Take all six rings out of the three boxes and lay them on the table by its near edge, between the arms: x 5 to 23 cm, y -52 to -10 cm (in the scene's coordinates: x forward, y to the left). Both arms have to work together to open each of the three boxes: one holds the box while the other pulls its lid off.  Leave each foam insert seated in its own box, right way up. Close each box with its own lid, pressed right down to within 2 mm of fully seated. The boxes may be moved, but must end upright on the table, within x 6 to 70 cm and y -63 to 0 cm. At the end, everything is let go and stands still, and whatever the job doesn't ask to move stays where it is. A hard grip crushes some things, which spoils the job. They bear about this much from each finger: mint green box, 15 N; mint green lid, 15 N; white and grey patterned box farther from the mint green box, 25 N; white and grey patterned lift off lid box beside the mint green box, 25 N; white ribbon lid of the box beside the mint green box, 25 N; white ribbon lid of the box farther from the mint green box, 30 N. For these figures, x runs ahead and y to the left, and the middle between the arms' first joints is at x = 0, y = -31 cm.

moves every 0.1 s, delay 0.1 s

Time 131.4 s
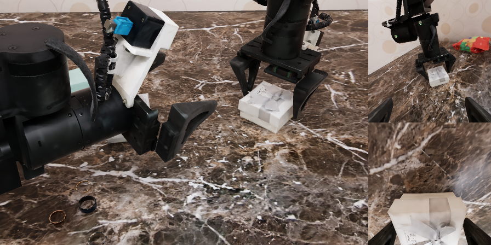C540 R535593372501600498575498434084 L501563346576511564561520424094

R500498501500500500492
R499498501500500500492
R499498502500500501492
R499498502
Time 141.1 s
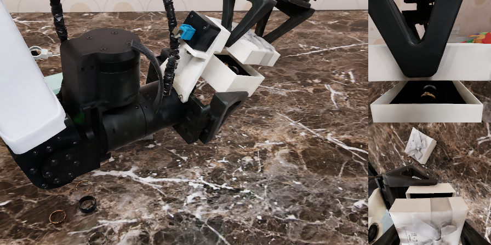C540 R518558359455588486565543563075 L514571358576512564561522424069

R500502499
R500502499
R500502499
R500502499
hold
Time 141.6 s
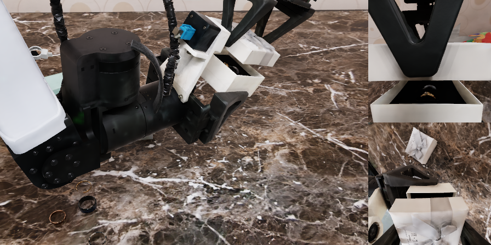C540 R518558358455588486565543563075 L514571358576512564561522424069

hold
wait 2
R508503509
R516505518
R528516536
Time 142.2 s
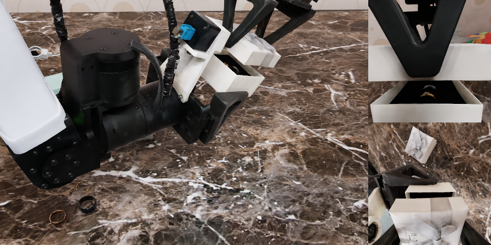C540 R519558359454588486565544562075 L514571358576512564561522424069

R535526550
R530541552499503496500
R523550547498508493500
R511547534498518486500
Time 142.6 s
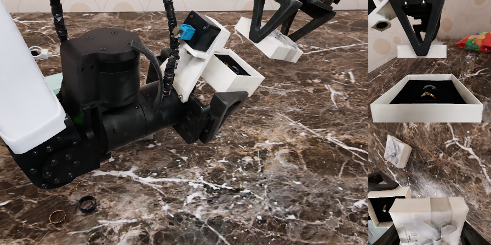C540 R530566373455588487569544557075 L514571358576512564561522424069

R503542528499527481500
R501540523498536477500
R500542519496540474500
R500545516495544473500
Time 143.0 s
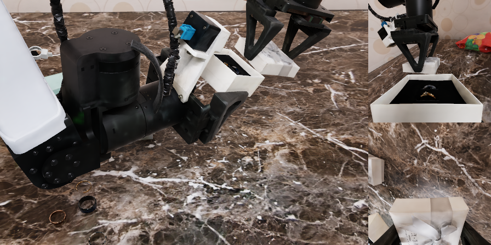C540 R531577379469595494588531535075 L514571358576512564561522424069

R500548515495546472500
R500546513497544473500
R499544513499541475500
R502535514502529482500
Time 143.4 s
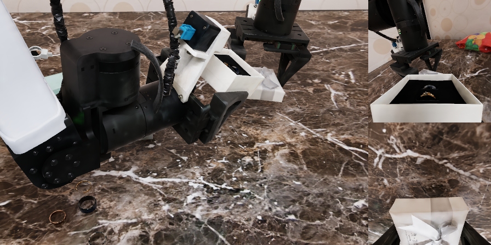C540 R528589379488599494599512502075 L514571358576512564561522424069

R504528513503519488500
R506517512504511492500
R506513510503506494500
R506512508502504494500
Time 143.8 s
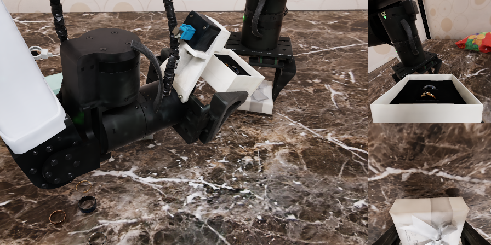C540 R528594381496600496599503484075 L514571358576512564561522424069

R506512506501503495500
R506512505501502495500
R506512505501502495500
R505511504500502495500
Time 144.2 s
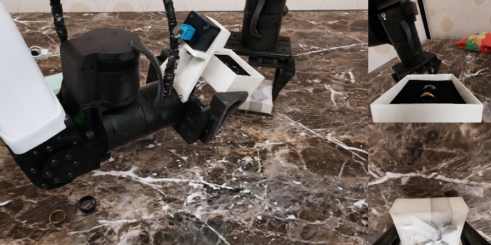C540 R528595382498600498598502482075 L514571358576512564561522424069

R504507502500501497500
R502502502
R501502501
hold
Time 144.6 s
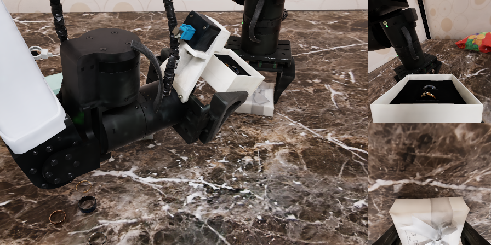C540 R529597382501600498598499481075 L514571358576512564561522424069

hold
hold
hold
R499500500500500500514
R499499500500500500510
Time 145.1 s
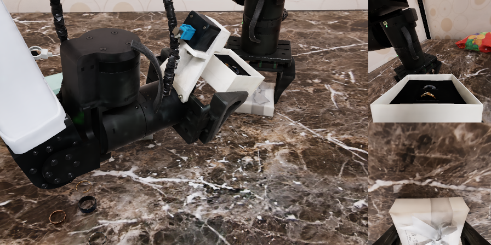C540 R529597382501600498598499481077 L514571358576512564561522424069

R499485500500500500505
R499468501
R496446498
R493429493
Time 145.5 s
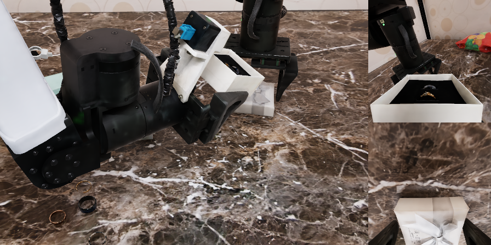C540 R529594383501600498598499481085 L514571358576512564561522424069

R490423483500493503500
R488423474499486507500
R491433467499476512500
R491437467501469517500
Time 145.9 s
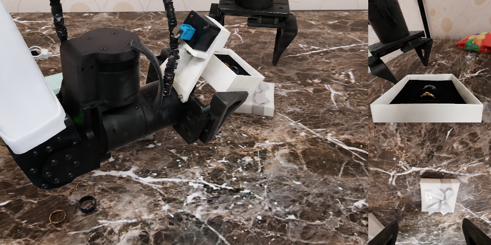C540 R525577383498600500599502487085 L514571358576512564561522424069

R491442468503464521500
R490449467503461523500
R493458463503460524500
R494464460503459525500
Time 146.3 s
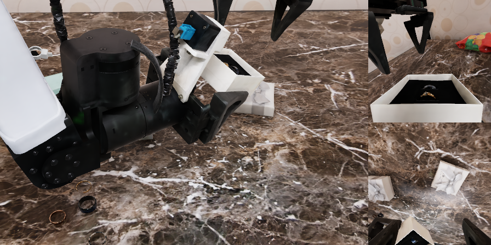C540 R522563376481598499597518518085 L514571358576512564561522424069

R495474457504461525500
R494480458505463525500
R491490467505471521500
R487496478506477519500
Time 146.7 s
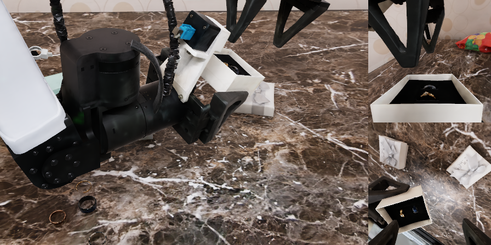C540 R523561364467593488581535548085 L514571358576512564561522424069

R487494489506485515500
R489489493505490512500
R491482496506494510500
R493482495504496508500
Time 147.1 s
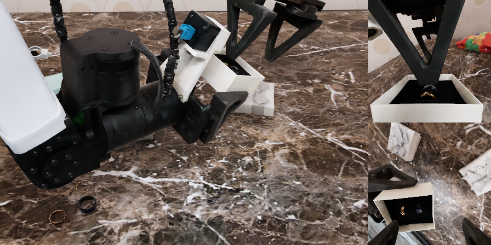C540 R521564362461591484570541559085 L514571358576512564561522424069

R494482494503497508500
R495482493503497507500
R496484494503498506500
R498490495502499504500
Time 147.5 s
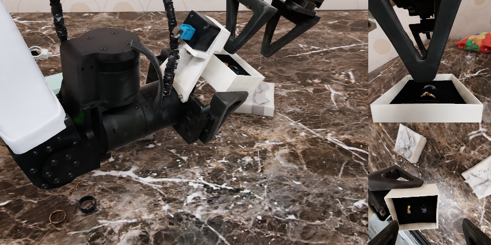C540 R520560361456589486567542561085 L514571358576512564561522424069

R499497497
R500503499
R500503500
R500503501
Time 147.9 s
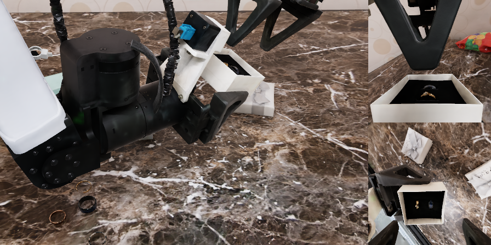C540 R520559360454588486565543562085 L514571358576512564561522424069

R500503501
R500502501
R501502500
R501502500
R501502500
R500502500
R500502500
R501502500
R501502501
hold
R499504500499500499460
R497507500499500500460
R497510500499501500460
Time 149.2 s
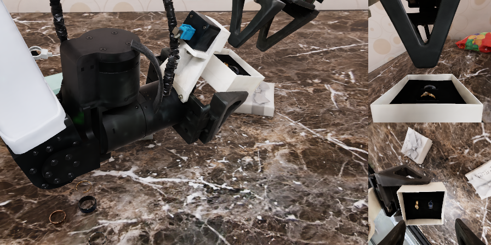C540 R520559360455588486565543562056 L514571358576512564561522424069

R496511500499501500474
R495510501499501500483
R494508501
R491512500
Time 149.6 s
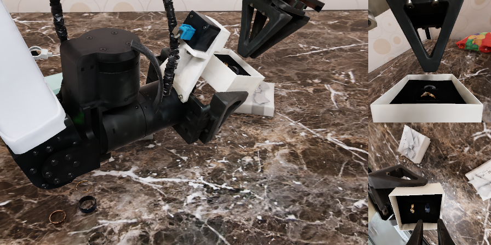C540 R520563360455588486566544561020 L514571358576512564561522424069

R489515498
R489515499
R491512500
R493507502
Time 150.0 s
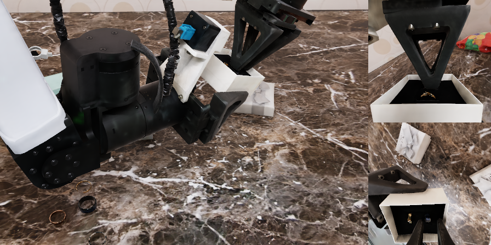C540 R518567359455588485566544560020 L514571358576512564561522424069

R495503502
R496501501
R497501500
R498501500
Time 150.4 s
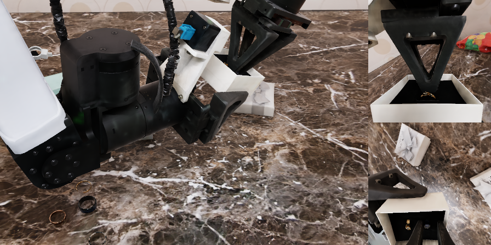C540 R517568360454588486566544561020 L514571358576512564561522424069

R498501499
R498501499
hold
hold
hold
